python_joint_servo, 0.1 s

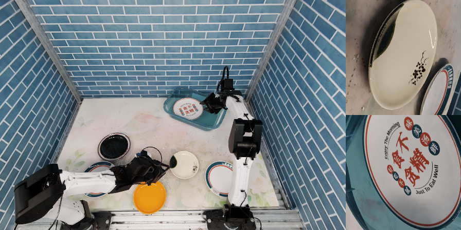R joints -3 130 115 -45 -33 46, 552 -243 142, 44 53 -72, -47 -55 -69, 36. L joints -59 84 34 13 0 -90, 197 -27 93, 40 -68 -61, 31 -53 79, 33. Camera -130 -62 893, 63 0 -77, -1 -100 0
right.servo_j([-0.045, 2.261, 1.999, -0.782, -0.585, 0.804])
right.gripper.move(0.036)
left.servo_j([-1.025, 1.467, 0.588, 0.223, 0.004, -1.576])
left.gripper.move(0.033)

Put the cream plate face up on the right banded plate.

left.servo_j([-1.026, 1.472, 0.586, 0.219, 0.003, -1.578])
left.gripper.move(0.034)
